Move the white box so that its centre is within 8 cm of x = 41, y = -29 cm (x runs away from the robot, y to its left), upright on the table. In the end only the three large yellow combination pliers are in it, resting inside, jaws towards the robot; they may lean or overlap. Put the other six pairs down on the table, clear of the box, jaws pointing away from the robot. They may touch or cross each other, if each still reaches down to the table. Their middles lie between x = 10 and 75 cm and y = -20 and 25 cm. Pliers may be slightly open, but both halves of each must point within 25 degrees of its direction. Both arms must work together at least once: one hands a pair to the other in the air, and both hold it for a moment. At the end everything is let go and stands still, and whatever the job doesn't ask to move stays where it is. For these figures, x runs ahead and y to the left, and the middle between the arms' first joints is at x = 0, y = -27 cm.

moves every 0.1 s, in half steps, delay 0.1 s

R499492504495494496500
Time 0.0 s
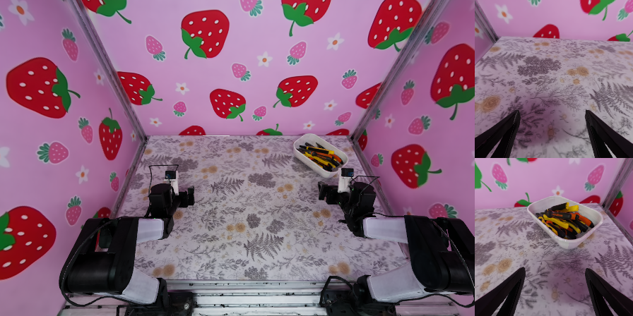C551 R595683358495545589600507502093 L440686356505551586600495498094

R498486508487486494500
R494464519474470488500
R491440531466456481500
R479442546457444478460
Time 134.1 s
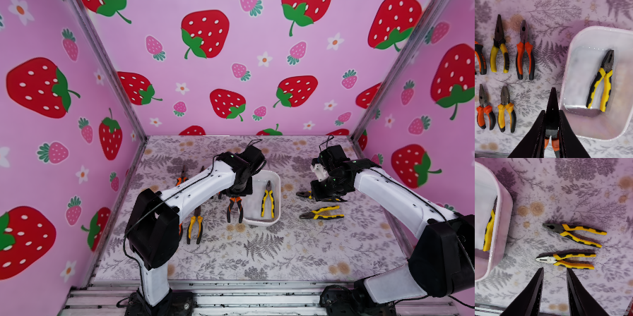C551 R573674341495597525599500517037 L494672342494596529600505504018

R388504566485536487500 L426574475497508495490
R384508565482544484500 L443586482498508493490
R390512558481548481500 L450590487500508494490
R413524544481546480500 L471580497502508492490
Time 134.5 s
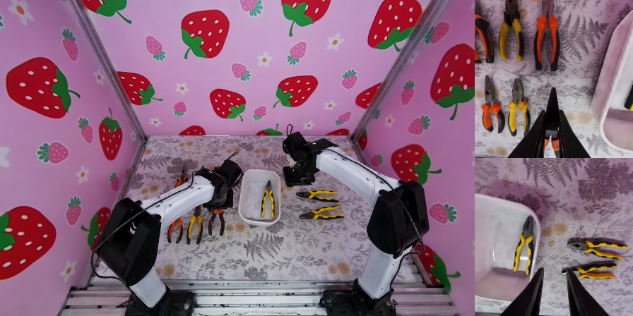C551 R550674355501598521600498507037 L479684335492596525600508504018

R434538532481542480500 L489568507505508491490
R462558515483532482500 L507554517507508490490
R477574507484522483500 L514550517505506491490
R492570500488514486500 L510550514502506494490
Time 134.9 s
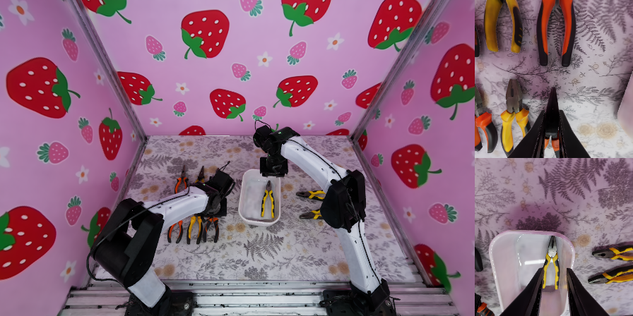C551 R534678364507598516599494491037 L475694333493596527600506503018

R494560505491510489500 L508554509497506495490
R499538502495506490500 L504550501495504496490
R503522503498504493500 L502542501494504498490
R508514496498504493500 L502532501494504498490
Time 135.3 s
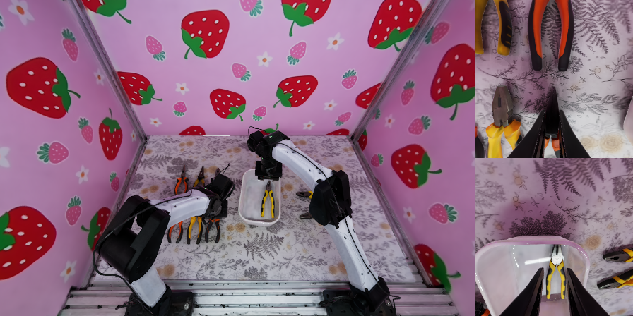C551 R532686365510599512599492488037 L476699335495595529600504503018

R509514497498502493500 L503526499494504498490
R509514497498502493500 L499526496492504500490
R509514497498502493500 L499526496492504500490
R509514497498502493500 L499526496492504500490
R509514497498502493500 L499526496492504500490
R509514497498502493500 L499526496492504500490
R509514497498502493500 L499526496492504500490
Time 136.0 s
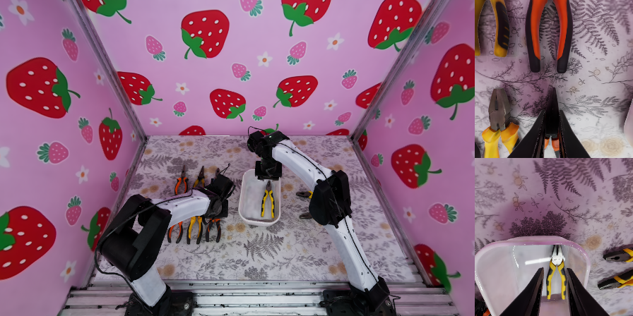C551 R532686366510599512599492487037 L476699335496595530600504502018

R508514496498502493500 L499522496494502500490
R506514494496500492500 L500518494
R504514493495500494500 L500516494
R504514493495500496500 L500514494
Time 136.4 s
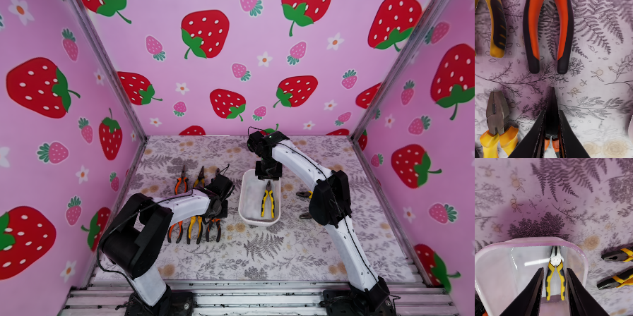C551 R533686366512599513599490486037 L476700336496596529600504501018

R503510497 L500514494
R503508497 L500514494
R503508497 L500516494
R503508497 L500514494
R503508497 L500516494
R503508497 L500514494
R503508497 L500516494
R503508497 L500516494
R503508497 L500514494
R503508497 L500514494
R503506499 L500514494
L500516494
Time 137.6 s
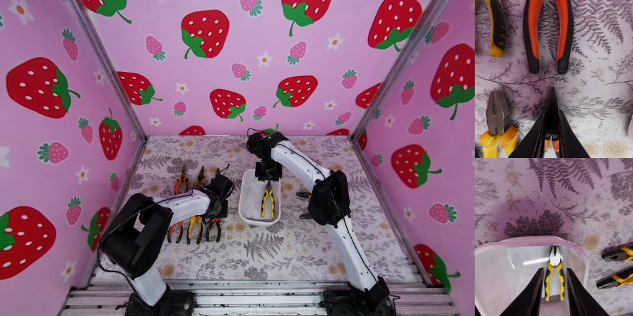C551 R533687365513599511598489487037 L476700336496596529600504501018

L500514494
L500514494
R499496504 L500514494
R499496504 L500514494
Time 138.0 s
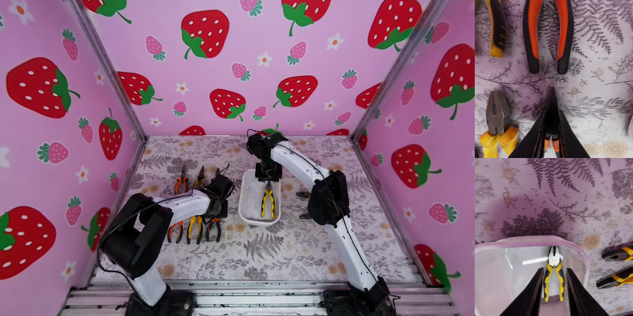C551 R533688365513599510598488487037 L476700336496596529600504501018

R499498504 L500514494
L500514494
L500514494
R499502502 L500512494496500499514
R500506500 L499510496496500499514
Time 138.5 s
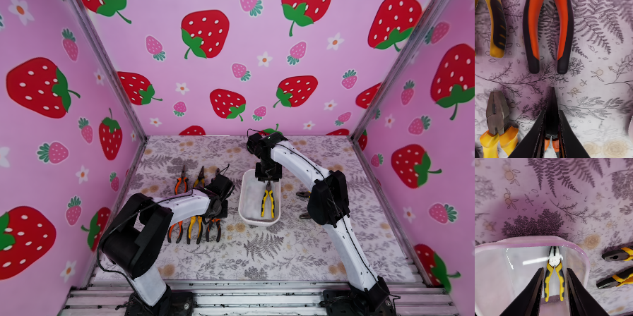C551 R533688365513599510598488487037 L476700336496596529600504501018

R500516500 L499506497496500501512
R499526497 L497496497
R500534500 L496466492
R499534504 L497434489
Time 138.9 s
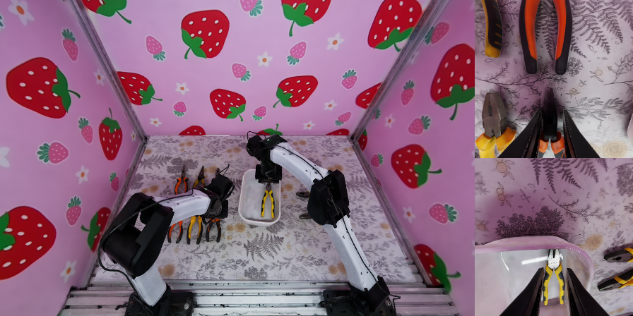C551 R533690364514599509598487487037 L476701336497596529600503501030

R499532510505500504500 L493400489
R498532512507500504500 L488374492
R500530515509500505500 L469364499499500497500
R500534513507500504500 L449368501
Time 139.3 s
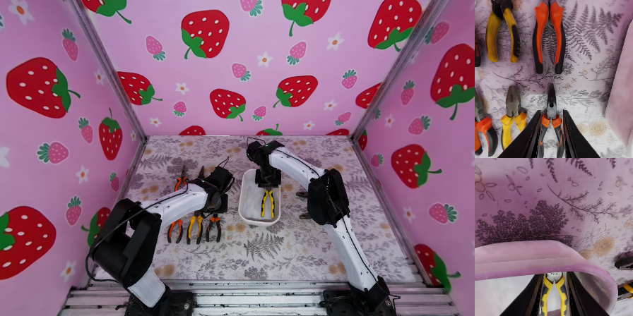C551 R534698363515599507598486487037 L476688337498595530600502501030

R500524515507500504500 L427412505492500500500
R500522515507498504500 L420452507489504501500
R500522513505498504500 L445484494489506501500
R500522513505500504500 L476490488491508501500
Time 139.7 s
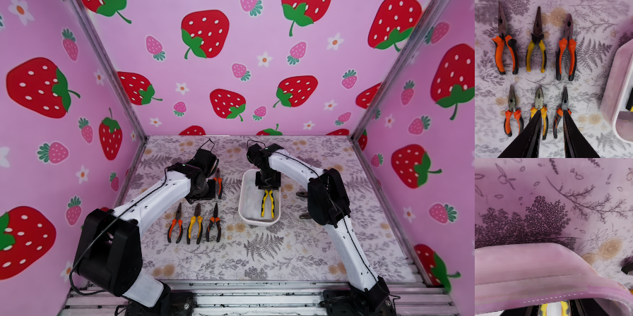C551 R534701363515599508598486487037 L465676341498596529600501505030

R500522513 L502486488496508499500
R500520513 L507486490498508499500
R500522513 L506484494
R500522513 L504484493
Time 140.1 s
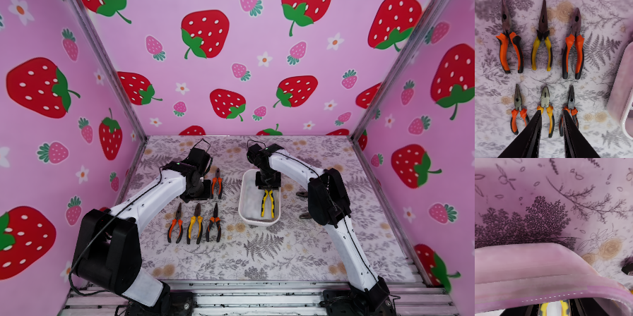C551 R534701363515599508598486487037 L463676341498596526600501503030

R500522513 L504484493
R500522513 L504484493
R500522513 L504484493
R500520513 L504484493
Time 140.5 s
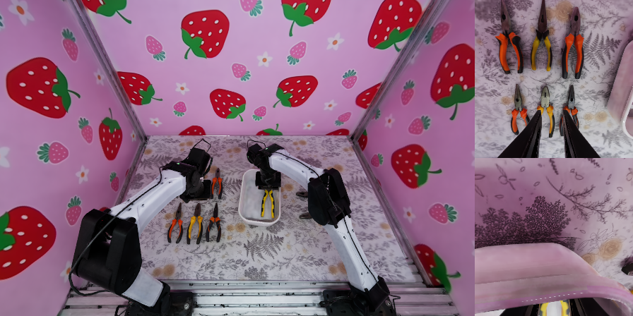C551 R534701363515599508598486487037 L463676341498596526600501502030

R500522513 L506484495
R500522513 L504484499
R500522513 L502488501
R500522513 L500490500
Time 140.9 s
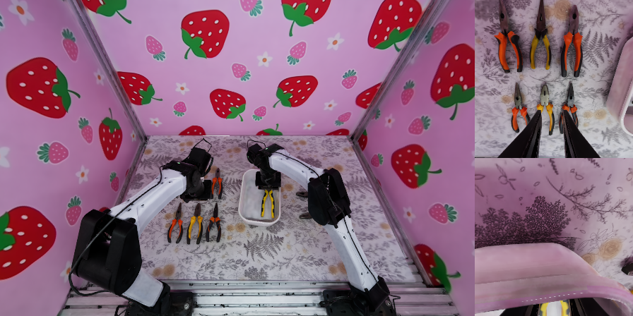C551 R534701363515599508598486487037 L463675340498597525600501501030

R500522513 L500490500
R500522513 L500490500
R500522513 L500490500
R500522513 L500490500
R500522513 L499490502
R500522513 L501492503
R500522513 L501492503
R500522513 L499492502
R500522513 L499492502
R500522513 L499492502
R500522513 L501492503
R500522513505498504463 L501492503503498499540
R500522513505498504463 L499492502503498499540
R501520509504500501473 L500492500503498499537
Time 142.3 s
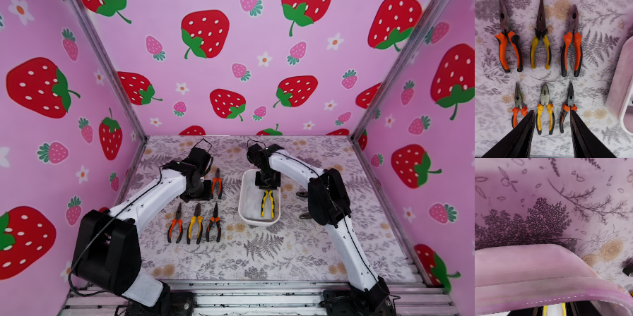C551 R534701363514599509598487487028 L463675340498597525600501501050

R503520509502500501473 L500492500503498499518
R503520509502500501473 L500492500503498499509
R503520509 L500494500
R503520509 L500496500
